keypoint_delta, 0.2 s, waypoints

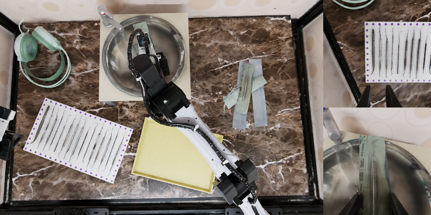R -53 709 267, -16 59 79, 97 -5 24, 43. L -479 735 7, 12 95 30, 94 -1 -34, 20. Camera 885, -2 99 13, 100 2 0

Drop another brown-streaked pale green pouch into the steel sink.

R492502504497485505466491503 L500500500504500498496500502
